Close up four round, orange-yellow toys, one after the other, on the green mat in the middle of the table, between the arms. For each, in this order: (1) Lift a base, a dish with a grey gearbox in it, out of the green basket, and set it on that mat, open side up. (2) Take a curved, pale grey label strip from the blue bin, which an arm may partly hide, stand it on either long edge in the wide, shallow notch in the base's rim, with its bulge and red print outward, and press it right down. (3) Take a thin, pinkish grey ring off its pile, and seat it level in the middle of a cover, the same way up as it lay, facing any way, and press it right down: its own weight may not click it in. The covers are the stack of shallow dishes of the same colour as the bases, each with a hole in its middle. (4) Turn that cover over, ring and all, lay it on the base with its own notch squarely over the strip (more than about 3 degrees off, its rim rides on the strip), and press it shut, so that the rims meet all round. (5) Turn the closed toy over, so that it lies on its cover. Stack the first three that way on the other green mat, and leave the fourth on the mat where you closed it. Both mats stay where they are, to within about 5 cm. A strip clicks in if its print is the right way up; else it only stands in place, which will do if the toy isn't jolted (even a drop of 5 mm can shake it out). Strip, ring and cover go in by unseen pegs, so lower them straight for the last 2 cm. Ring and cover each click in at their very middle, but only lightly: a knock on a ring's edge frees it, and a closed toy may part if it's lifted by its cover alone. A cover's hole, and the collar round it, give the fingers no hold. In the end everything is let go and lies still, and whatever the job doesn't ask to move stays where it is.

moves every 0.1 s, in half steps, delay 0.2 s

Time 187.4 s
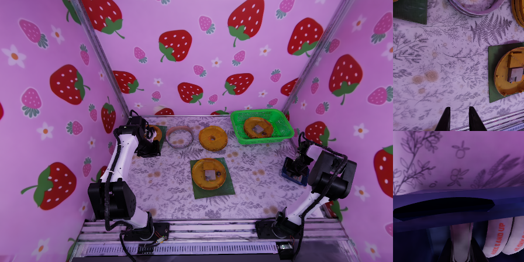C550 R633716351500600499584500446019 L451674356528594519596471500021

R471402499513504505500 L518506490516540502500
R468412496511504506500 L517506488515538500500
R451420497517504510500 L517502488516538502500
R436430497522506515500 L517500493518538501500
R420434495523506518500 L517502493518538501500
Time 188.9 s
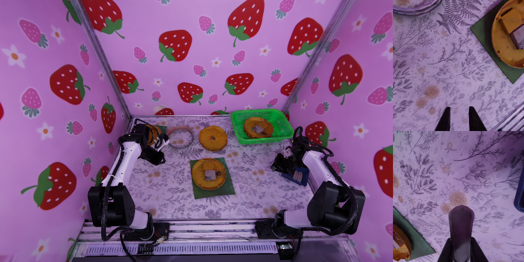C550 R600694349475594523580534450019 L457681352536592518580479444021

R408482520521490528490 L519502489521534498500
R433480516518492523504 L517498493516528497500
R434476520519492524500 L517496495518530497500
R426476521518492527500 L517498495518532497500
R409478517520486531490 L520502491521534498500
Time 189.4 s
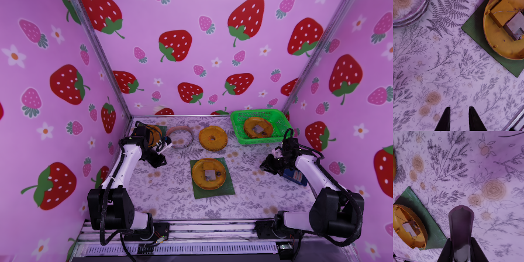C550 R586694350462589527578546457019 L458682351539590518571483432021

R402476516519484533490 L521502489521536498500
R403472518517484534504 L522502491523538497500
R403468518517484534500 L520500491523538497500
R400468517513484536500 L522502491523540497500
R402472514511484536490 L524502490523540497500
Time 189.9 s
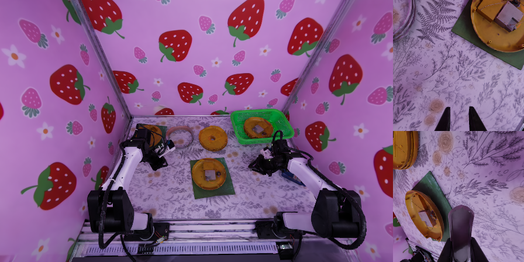C550 R569694351445579526572561467019 L460684349542589519556490418021

R403476513509484535504 L524502490522540495500
R403474513509482535500 L524502490522540495500
R401470512507480536500 L524502490522540495500
R403468511509480535490 L523502488523538497500
R402466510510480537490 L525504487523540497500
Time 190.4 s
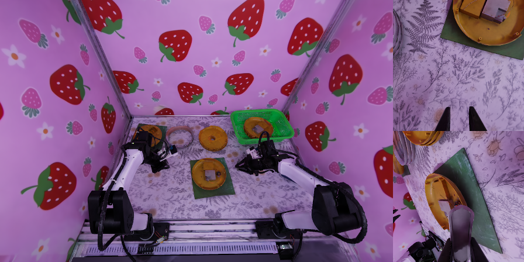C550 R551694350429568520563573475019 L463686348547587518537499407021

R401464508510480537504 L525502487523540497500
R404464509510480537500 L525504487520538496500
R402462505510478537500 L525504487520540496500
R403460503512476538490 L524506485520540496500
R409458500513476536490 L524506485520538496500
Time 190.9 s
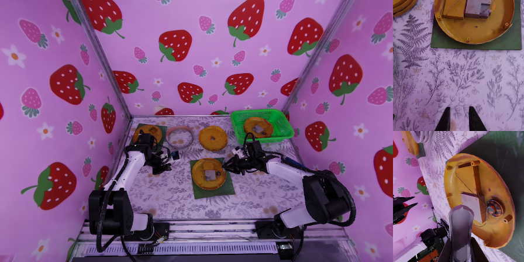C550 R533693349417554509552583482019 L466688346550585516517508402021

R409454496516476537504 L526508484518540497500
R410450493517476539500 L526508484521540498500
R416448493518476538500 L524506485518538497500
R427450492519478535490 L522508484516534497500
R440450491519480533490 L520506487514530496500
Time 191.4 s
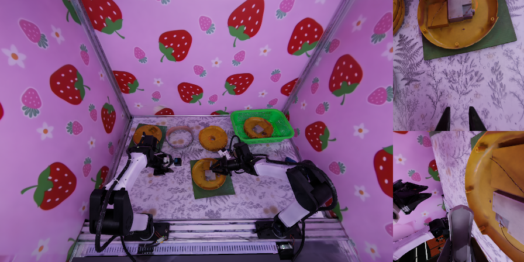C550 R516693346408540496540591489019 L469691345552584513495519402021

R449448494520482531504 L519506488514526496500
R458452494518484527500 L516506487511524495500
R465456495517488523500 L514504487509520496500
R468460496515488520500 L514502487507518495500
R476464500514490518490 L512500488505514496500
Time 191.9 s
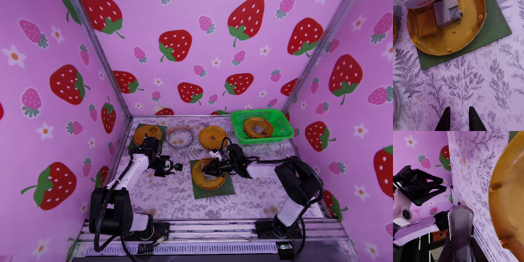C550 R507690342405528488529596495019 L471692343553584512480526406021

R482466503513494514490 L516504487507518495500
R488466507512496512504 L517508484509522496500
R488468507512496512500 L520510481509528496500
R490470507511496510500 L519508483509526496500
R490470507511496510500 L514504487507520495500
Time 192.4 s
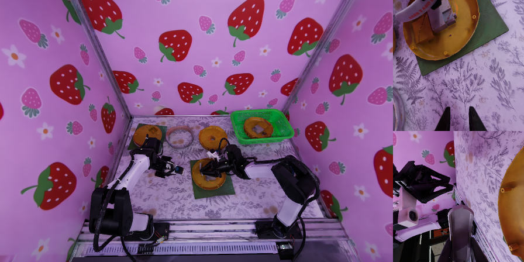C550 R504689341404525486526597497019 L472693343554584511471530409021

R492474506510496509490 L512504488502512495500
R493480505508498508490 L510504487500508496500
R497488503504498505504 L508504488498506496500
R498496501 L508504488498504494500
L508502488498504494500
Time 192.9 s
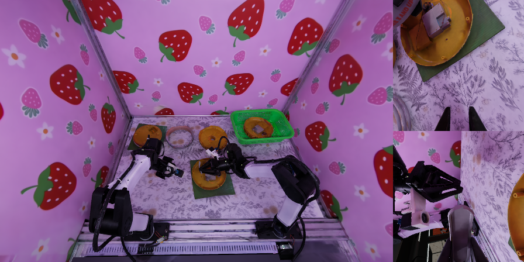C550 R503686342403521485521598502019 L474694342554583510463534414021

R501502502499502498490 L507502491
R501504502 L504498494
R500504500499502498504 L503498497
R500504500
R501504502
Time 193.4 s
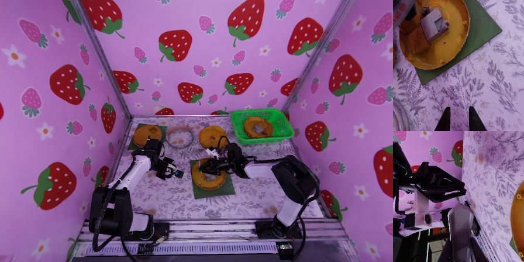C550 R503685342403520485520598503019 L474694341556582508462535414021

R501504502499502498490
R501504502
R501504502499502498504
hold
hold
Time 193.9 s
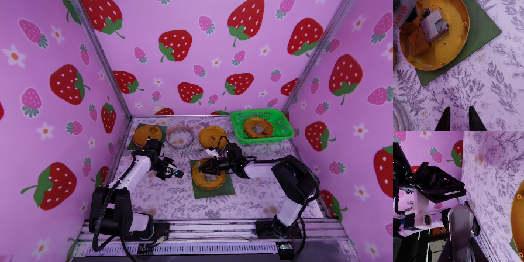C550 R503685342403520485520598503019 L475694341557582508462535414021

R502502499499500498490
hold
R502502499500500500504
hold
hold
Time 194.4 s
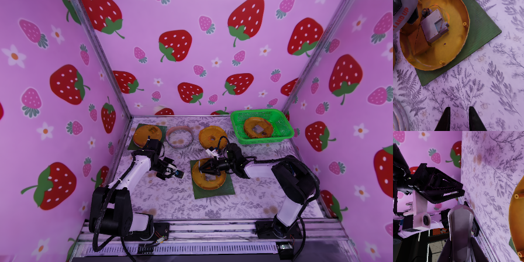C550 R503686342403521485521598502019 L475694341557582508462535414021

hold
R500498500521496504490
R500498500540492507504
R500498500577484512500
R500498500605478516500
R500498500626474520490
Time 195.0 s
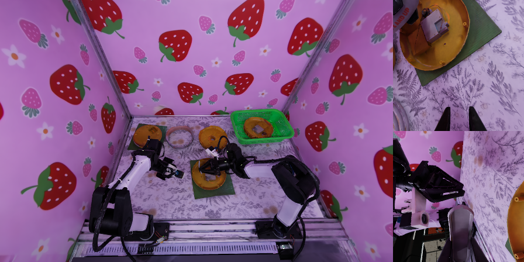C550 R503686342403521485520597512019 L475694341557582508462535414021

R500498500636472522490
R500498500640470522504
R500498500643470523500
R500498500624474521500
R500498500605478516490
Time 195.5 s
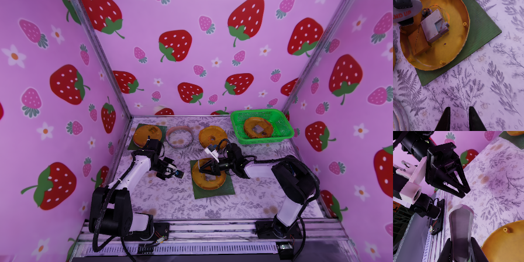C550 R503686342403521485505571571019 L475694341557582508462535414021

R512500502555488502490
R525500502515498489504
R536500502484504478500
R541490504472508475500
R543490503464510472490
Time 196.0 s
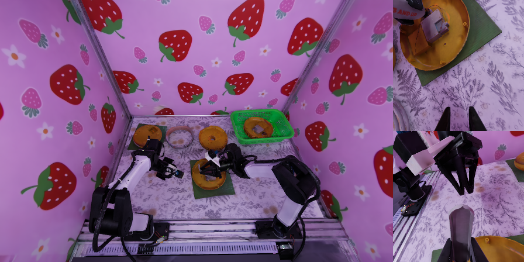C550 R504687341404525485492526596019 L475694341557582508462535414021

R544498496456512469490
R547504493451512467504
R548504490449512468500
R550502489449512468500
R550502485449512468490
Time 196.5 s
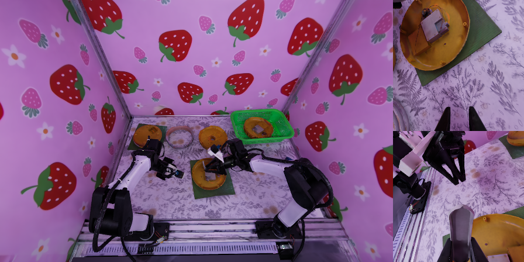C550 R511686343408537485504545589019 L475694341557582508462535414021

R549500483449512468490
R549498483449512468504
R551500482449512468500
R550504480446512466500
R551512478444512465490 L526492504510512502500
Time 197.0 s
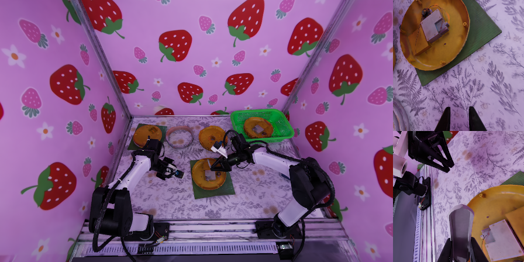C550 R519685344415549481521564574019 L475694341557582508462535414021

R551516476443512464504 L552484510519522505500
R552514475443512464500 L574478514529530507500
R552510475444512465500 L579470527537532506500
R552506475442512466490 L579462538544528505500
R552504473442514466490 L582458543545526504500
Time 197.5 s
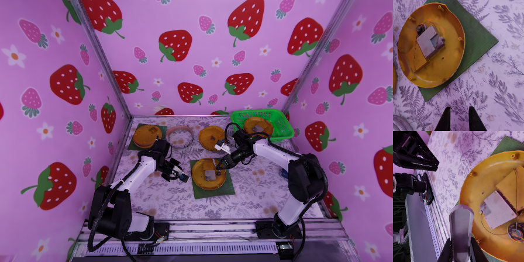C550 R526686345423558474539575554019 L483694339556583505450538422021

R540502472452510475504 L557468541534516503500
R527500471464506483500 L559470540534516503500
R517498473476504489500 L566472541534516503500
R510496478482504493500 L562476537529516503500
R508496483485504496490 L570474535531518502500
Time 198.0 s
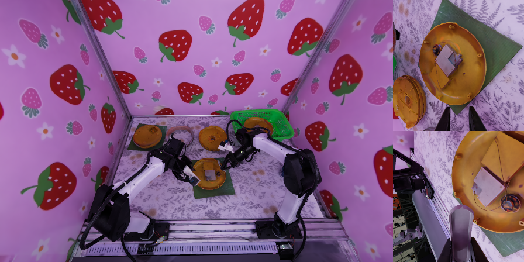C550 R532687344430563466552578536019 L497689341555582512437551442021

R506494484485502496490 L573472538534518503500
R505494487488502497504 L566474537531516502500
R503496492491502499500 L571472535531518502500
R501498497 L563474536529516503500
L564474538529516503500
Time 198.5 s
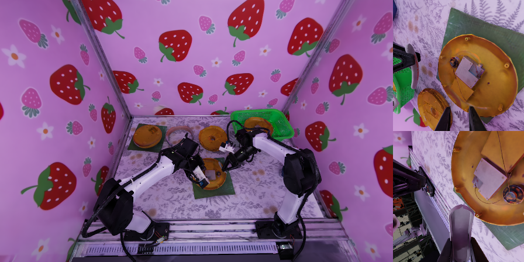C550 R533687342432563463554578531019 L510686342556581516428557461021

L550480531525512502500
L541484530520508502500
L536486528520508502500
R498498501501500502490 L539484529518508501500
L537484525518506501500
